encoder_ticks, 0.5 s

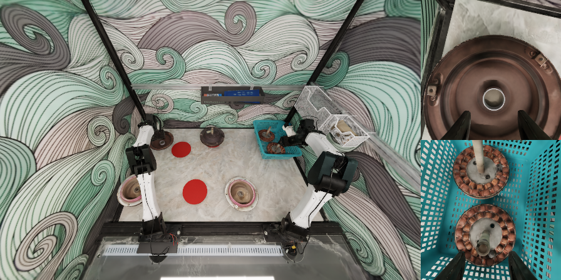R joints -20 115 96 -41 -13 -24, 486 -431 138, 53 6 -85, 14 -99 2, 46. L joints 13 145 133 -52 0 -1, 577 440 74, 42 10 -90, 24 -97 0, 56. Camera -55 60 795, 65 0 -76, 0 -100 0
1826,3361,3141,1582,1897,1781,46,2196,3697,3563,1452,2045,2040,56

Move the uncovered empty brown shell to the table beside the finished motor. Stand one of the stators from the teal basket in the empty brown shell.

1838,3423,3148,1614,1902,1788,46,2195,3752,3548,1508,2045,2039,56
